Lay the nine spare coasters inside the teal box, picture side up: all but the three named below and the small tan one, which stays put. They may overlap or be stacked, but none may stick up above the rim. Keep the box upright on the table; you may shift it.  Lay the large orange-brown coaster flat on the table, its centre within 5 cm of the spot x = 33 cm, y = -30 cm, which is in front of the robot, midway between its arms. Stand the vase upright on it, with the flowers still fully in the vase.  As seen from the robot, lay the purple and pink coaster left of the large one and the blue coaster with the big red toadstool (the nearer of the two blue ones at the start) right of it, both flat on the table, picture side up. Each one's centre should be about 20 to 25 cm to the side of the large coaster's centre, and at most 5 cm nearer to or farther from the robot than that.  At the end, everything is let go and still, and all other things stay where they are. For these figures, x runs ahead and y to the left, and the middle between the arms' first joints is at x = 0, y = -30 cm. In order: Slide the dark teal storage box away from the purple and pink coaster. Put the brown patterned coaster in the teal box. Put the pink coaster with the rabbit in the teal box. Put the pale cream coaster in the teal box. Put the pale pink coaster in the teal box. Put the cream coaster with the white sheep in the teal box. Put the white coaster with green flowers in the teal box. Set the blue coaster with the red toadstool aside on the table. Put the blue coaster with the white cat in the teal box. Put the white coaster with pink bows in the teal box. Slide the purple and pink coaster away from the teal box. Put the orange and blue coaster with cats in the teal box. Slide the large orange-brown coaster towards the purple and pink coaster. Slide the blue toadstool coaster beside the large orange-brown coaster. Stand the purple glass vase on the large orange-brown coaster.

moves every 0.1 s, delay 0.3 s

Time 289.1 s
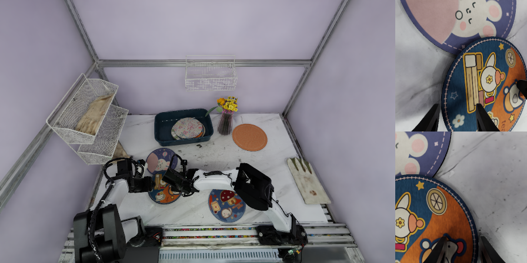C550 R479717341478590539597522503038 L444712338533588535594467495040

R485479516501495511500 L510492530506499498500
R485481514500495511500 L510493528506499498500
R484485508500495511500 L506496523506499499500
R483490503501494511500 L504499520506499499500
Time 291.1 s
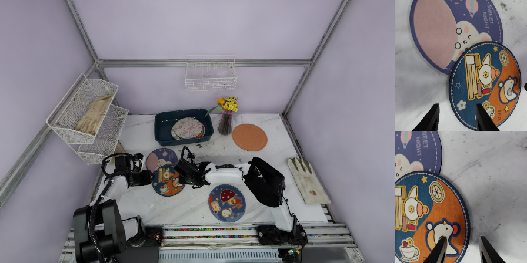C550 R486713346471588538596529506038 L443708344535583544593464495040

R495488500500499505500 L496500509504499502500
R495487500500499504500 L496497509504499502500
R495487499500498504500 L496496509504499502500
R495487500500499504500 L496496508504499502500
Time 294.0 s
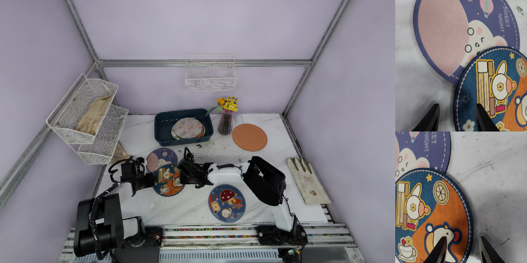C550 R484717347462585536593534516038 L444716347528580553594466501040

R488511496498501497500 L511504491495499499500
R488510496498501497500 L511503491496499499500
R486509495 L513502491496501498500
R485508495 L513502491496501497500
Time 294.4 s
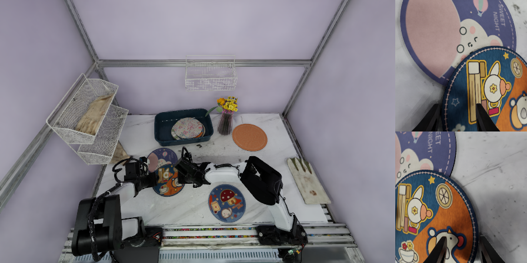C550 R482716348463586536593533517038 L446716347526581552595468502040

R485508495 L514501491497502496500
R485508495 L513499491497503495500
R485507495498499503500 L513497491497504495500
R484508495498499503500 L512494492498504495500
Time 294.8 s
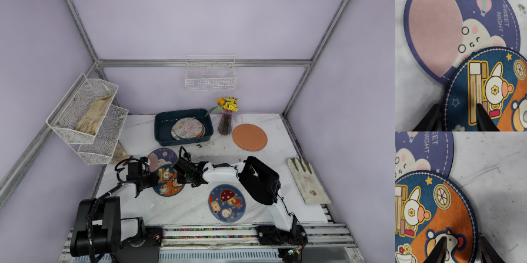C550 R482717348467587537594529515038 L447716347523582552595470505040

R485507495499499503500 L512492493498504495500
R487506495498499504500 L513488495499504490500
R489506494498498505500 L514485498500505485500
R490505494497498507506 L515482500502506477500
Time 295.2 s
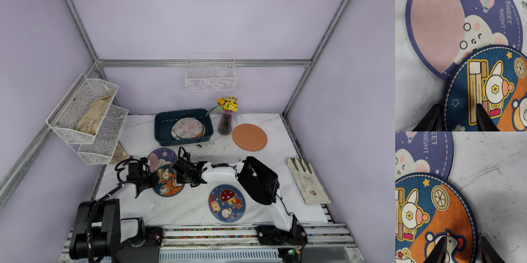C550 R481717349468587537595529515038 L446716346521584551596472507040

R491505494497498507506 L516480501503507472500
R495505494497498507508 L520479502505508468495
R499505494497498506505 L523480502505510466495
R501506493496498505500 L527481501506511466492
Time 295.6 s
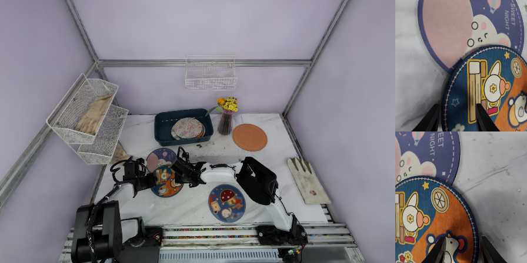C550 R478716349464585538593533515044 L444715344528582550592462512040

R502506493495498505500 L531480501507511465495
R502506493495498504500 L536479501508511466493
R502507493495498503500 L540478501509512466495
R502506492495498503500 L543475499508512466490
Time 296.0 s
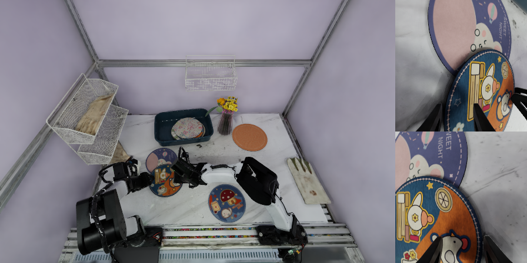C550 R477716349461583539592536515049 L442715345542575552581444515032

R502506490495497502500 L545472496507512464492
R508501490495497502500 L546464492506512464485
R513496489495496502500 L547459489504513464488
R519483489495496502500 L545457487503513466489
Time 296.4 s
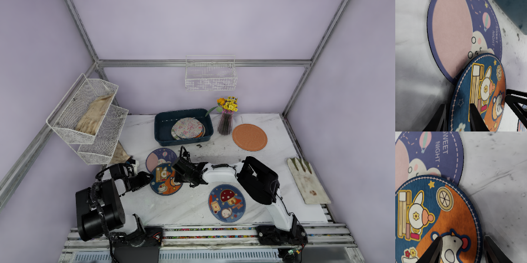C550 R478716351461583539592537514049 L442714348549566556574434512022

R523472490496496502500 L538459487501511471495
R520468493497496502500 L530469487500509477500
R529464500500498499495 L522477487498507484494
R541465508503500495495 L514480491498505490495
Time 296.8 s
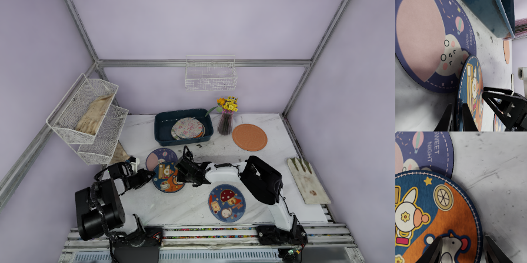C550 R483716349461585536592538513049 L449705349566550556558419504007

R556474510504502490500 L509480495499503494500
R567484512504503485494 L506480495499502497500
R571489511504503483494 L506478496
R563492509504503484500 L505478497
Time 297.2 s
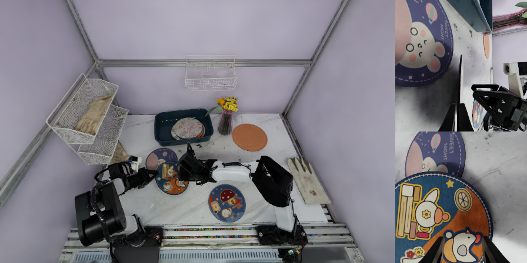C550 R485705348455582534589543516045 L453699347574542553548412503002

R550494507503502486500 L507472503
R538497505503502488500 L509469506
R532499503502502490500 L510467509
R530498503502502491500 L508469509
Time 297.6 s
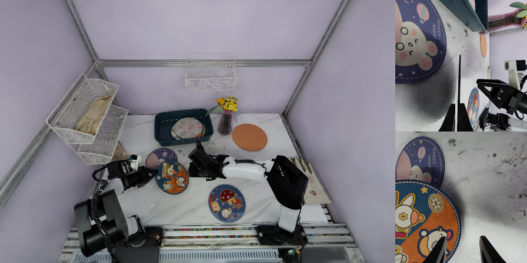C550 R497702350461585536592536515039 L454694346574542552548412503002

R529498503502503491500 L506478505
R529498503502503491500 L505483506
R529497503502503492500 L505486507
R528497504502503492500 L505485509
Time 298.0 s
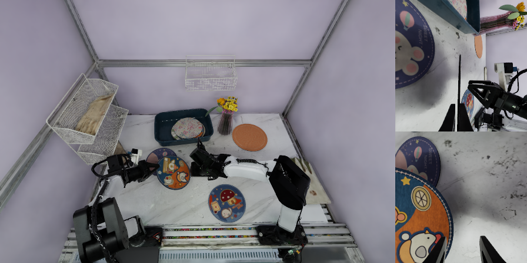C550 R498702350462585536592535516039 L456687349575542552548412502002

R524497503502503493500 L504485509
R516498502502502495500 L504486510
R509502500501500497500 L503487510
R504504499 L503487511
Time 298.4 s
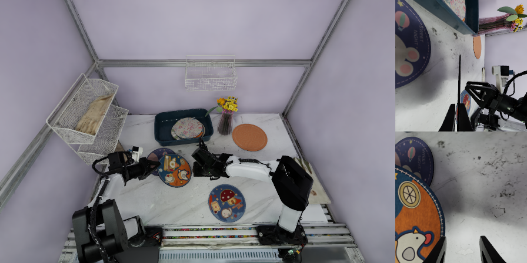C550 R502701351466586537594531515039 L457684351575542551547412504002

R501502500 L502488510
L502489508
R498499500 L502490505503500500499
L502491504503500500499
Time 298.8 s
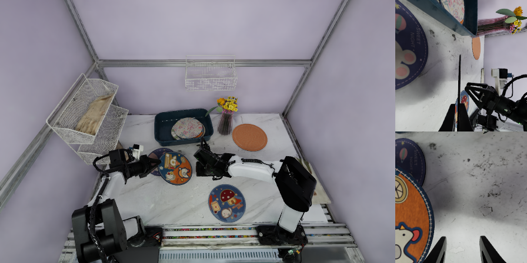C550 R505702351469587538595527515039 L458683353575542551546412505002

L501491504503501500499
L501491503504501500499
R498499500 L501491503504501500499
L501492502504501500499
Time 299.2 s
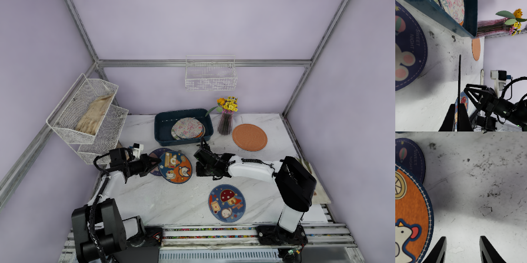C550 R505702351469587538595527515039 L458682353574543551546412506002

L502492502503501500499
L502493501
L501495501
L501498500
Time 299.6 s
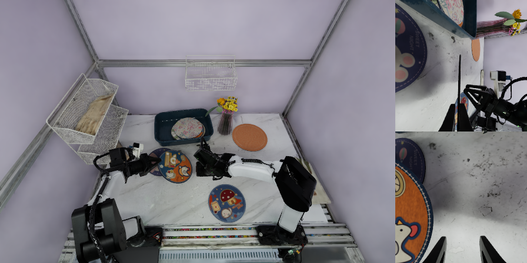C550 R505702351469587538595527515039 L458682354574542552547412505002

hold
hold
hold
hold
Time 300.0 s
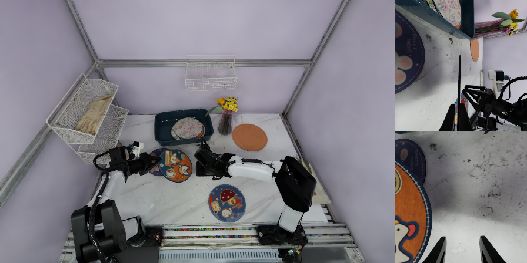C550 R505701351469587539595527515039 L458680354574542552547412503002

hold
hold
hold
L502500507
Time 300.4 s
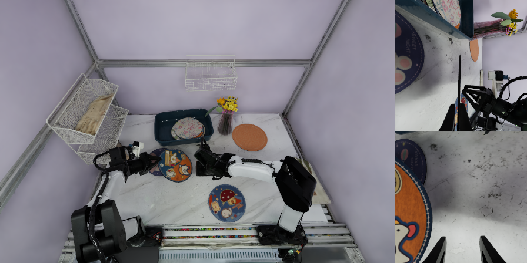C550 R505701351469587539595527515039 L459680355575541552547412503002

L504499514
L507498529
L507497541
L506497546500497501499
L504497548501496502499
L504498550501495502499
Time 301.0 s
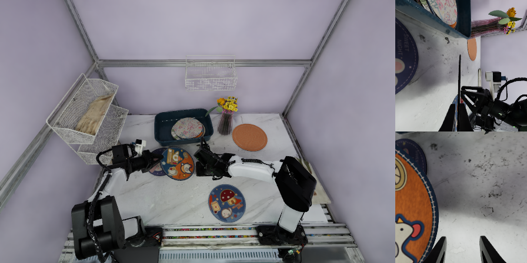C550 R505701351469587538595528515039 L462679360577540549545411502002

L504498552500495502499
L501500538500495503499
L501501538500495503499
L502502540500495502499
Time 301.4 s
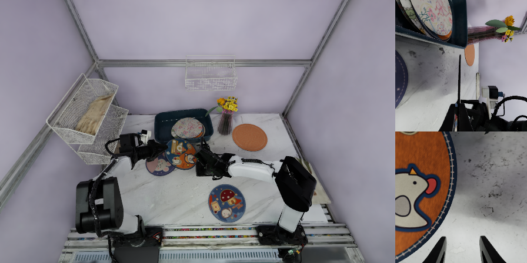C550 R505701351469587538595528515039 L466678373578539549544410502002

L505503549499496502499
L502504538499496502499
L501504537499496503499
L502503539499496503499
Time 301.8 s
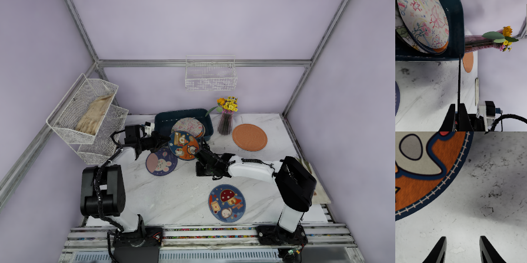C550 R505701351469587538595528515039 L469676382577539550545411501002

L505505548499496502499
L503509535498496502499
L502512534497496502499
L503510538497496502499
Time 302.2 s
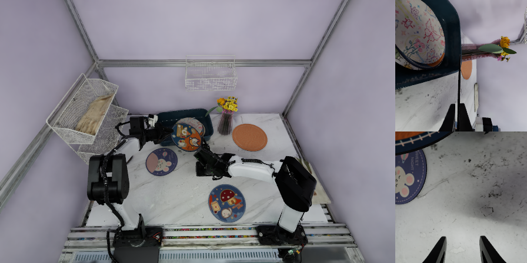C550 R505701351469587538595528515039 L472673396577538551545411499002

L505507548498496503499
L503510535497496503499
L502514533495496503499
L502516536495495502499
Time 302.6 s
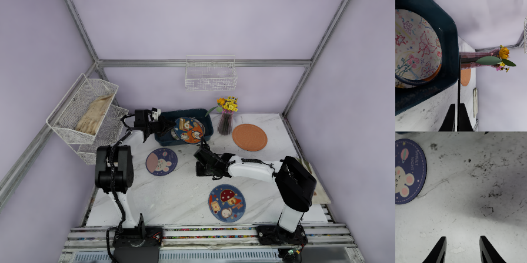C550 R505701351469587538595528515039 L475672407577538551545411498002

L504516545495496502499
L505527543495496502499
L504536539495496502499
L500551525494496503499
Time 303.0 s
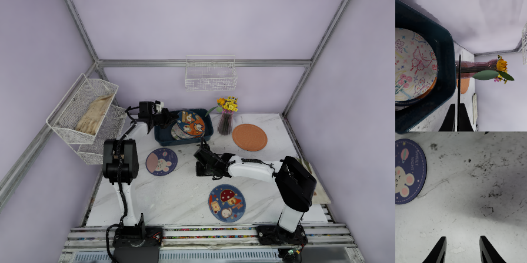C550 R505701351469587538595528515039 L478671419577537552545411498002

L497559515494496503499
L495546509496496503499
L495541507499496502499
L495539506499496502499
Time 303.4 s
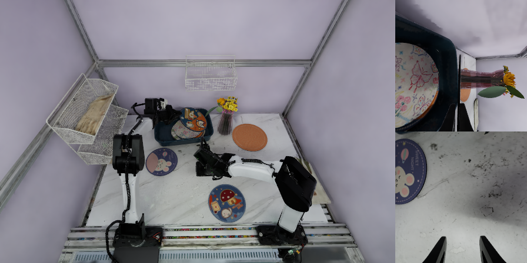C550 R505701351469587538595528515039 L480678426577539551545411500002

L495540505499496503514
L494540505498496504508
L493536504498497506519
L493532504498497507512
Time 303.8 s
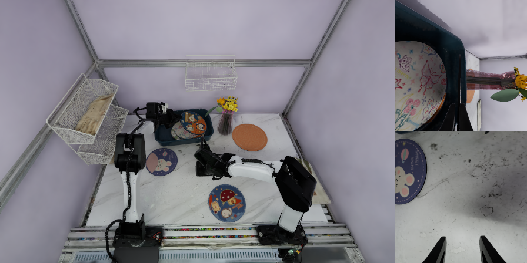C550 R505701351469587538595528515039 L480685427577539551545411501003

L490535503498497511520
L487540502497497514513
L484548500496497519514
L481553500496497523508
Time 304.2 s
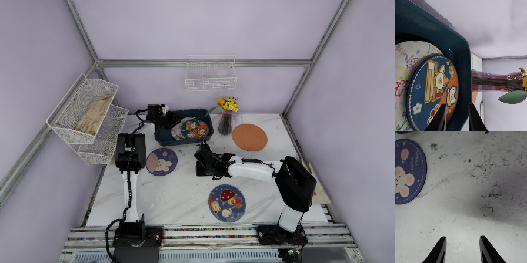C550 R505701351469587538595528515039 L479689427576540552547412500029

L478552500496497525507
L477549500496498526500
L476541499496498524500
L475534498496498523500
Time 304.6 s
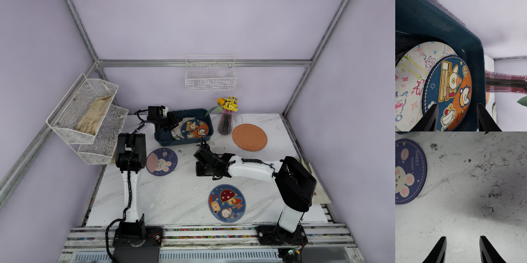C550 R505701351469587538595528515039 L476696427568552552560420501044

L477520496496498520500
L479506496496498518500
L482485493497498511494
L485467489498498506495
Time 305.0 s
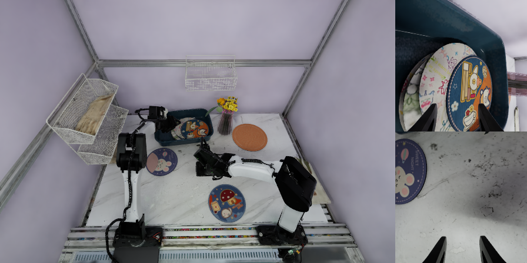C550 R505701351469587538595528515039 L472701427559562552571430502045

L487462488499498502495
L489459490501499500500
L491472494
L490487497
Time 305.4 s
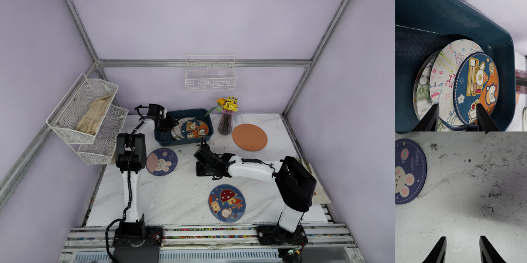C550 R505701351469587538595528515039 L470696424555568549576435504040

L490497498498498502500
L490500499498498502500
L490499500499498502500
L490498501500498502500
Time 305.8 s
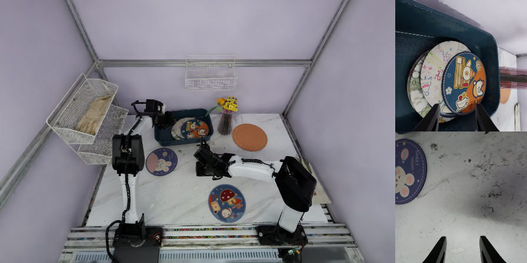C550 R505701351469587538595528515039 L470690422556566550575434502039

L491499501500498502500
L493498501
L496498501
L498498501
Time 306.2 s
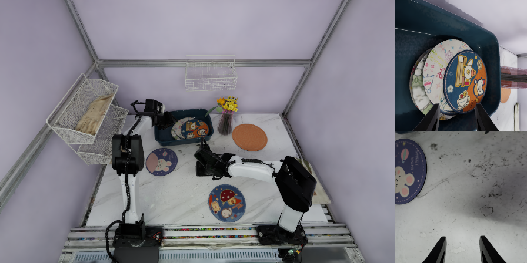C550 R505701351469587538595528515039 L469690422556567549575434504039

L499498501
L499498501
L500498501
L500498500
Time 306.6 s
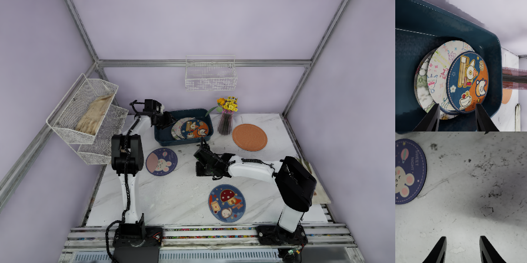C550 R505701351469587538595528515039 L468690422555567550576435505039

L500498500
L500498500
hold
hold
hold
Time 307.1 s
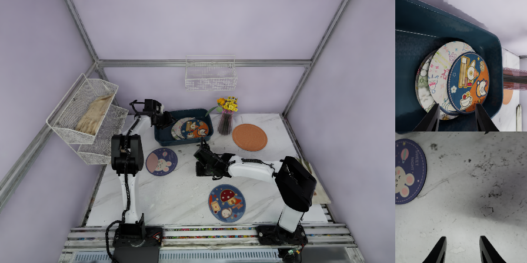C550 R505701351469587538595528515039 L468689422554567550576435505039

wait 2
R506501503 L504500494502503501500
R512500506501499500500 L507500488503506502500
R524500512502497500500 L515501475505512503500
R531499517504495500500 L522504465507518504500
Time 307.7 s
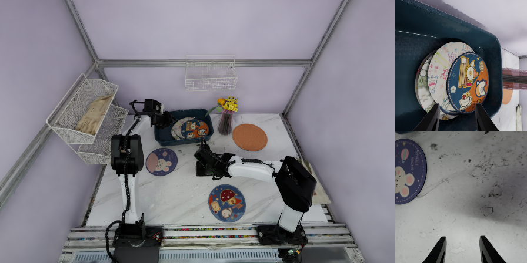C550 R505701351469587538595528515039 L468689422554567550576436504039

R521498514504494501500 L519507471506516503500
R519498515505492501507 L524507470507518503507
R520498517505490501507 L527507467509520503507
R516499513504491501500 L524508470506517502500
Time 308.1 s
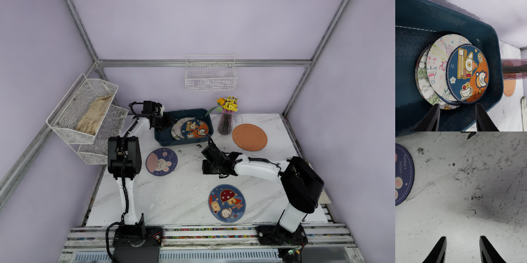C550 R516702355470587539595527513039 L469688414556567548579439493039

R520498517505492501500 L525506468507519503500
R521497518506491502500 L526505467509521503500
R515498513505491501500 L522508470506517502500
R519498517505491501507 L524509466506519503506
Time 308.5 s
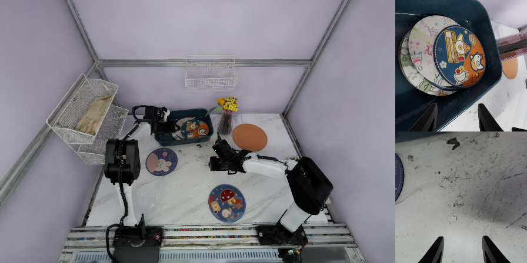C550 R524702360468586541595526518046 L475688406561566544579444476045

R519497520506490501507 L526509464508520503506
R514499515505491501500 L522510468506517502500
R518499518505491501500 L524509466506519502500
R520498520505490502500 L524509465507520503500
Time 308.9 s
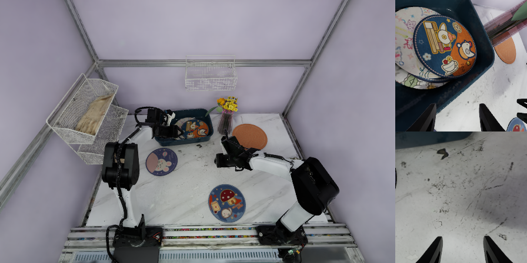C550 R532702364465584542593527523052 L480688397564566539576450459050

R514498515504490502500 L521511468505517502500
R518499518505491501507 L523511463505519502507
R518501520505489501507 L524512461506520503507
R511501516504490501500 L520512466504517502500
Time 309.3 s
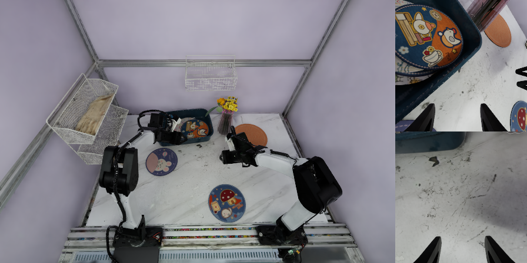C550 R541701371464582544593527526052 L485689387568566533570457443050

R515503521504491501500 L522512463505518503500
R516503524504490501500 L522513461505520503500
R510503522504490501500 L518514465503517502500
R514501527505491501506 L520514462504518503506
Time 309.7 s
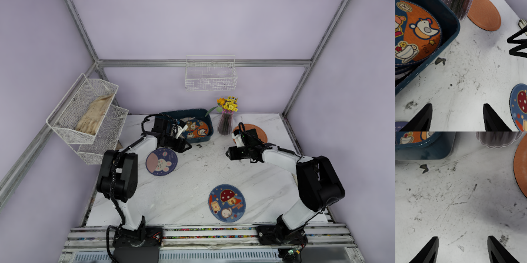C550 R548701375462581545592526531058 L490689380570566528562464431057

R515500528505490501506 L521516459504519504506
R510500524504490502500 L518515463502516503500
R514501526504491502500 L519515462503518504500
R515503525503490501500 L517518460504518505500
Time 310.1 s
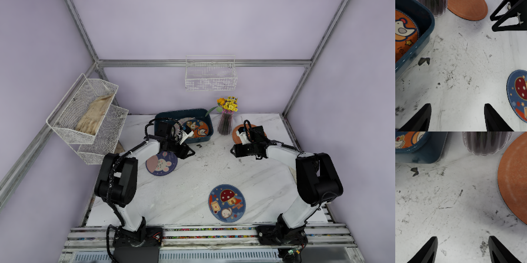C550 R555701381460580545590525536064 L496690370571567521549473417062

R510504521502490501500 L513519463502515505500
R514506522502491501507 L516520459502517505506
R516507523502490502507 L516519460504518506506
R511507520501491502500 L512519465502514506500
